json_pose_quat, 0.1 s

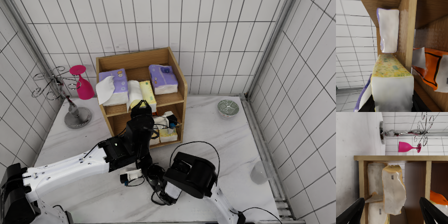R 304 74 90, 81 59 -5, 6 1 100, 92. L 352 15 344, 99 0 -14, -14 -3 -99, 47. Camera -123 -68 882, 64 0 -76, -1 -100 -1
{"right": {"position": [0.304, 0.074, 0.090], "rotation": [0.306, 0.338, 0.641, 0.617], "gripper": 0.092}, "left": {"position": [0.352, 0.015, 0.344], "rotation": [0.457, -0.543, 0.525, -0.470], "gripper": 0.047}}

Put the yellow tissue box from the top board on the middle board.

{"right": {"position": [0.291, 0.056, 0.089], "rotation": [0.295, 0.359, 0.656, 0.594], "gripper": 0.093}, "left": {"position": [0.346, 0.014, 0.355], "rotation": [0.470, -0.528, 0.537, -0.460], "gripper": 0.035}}
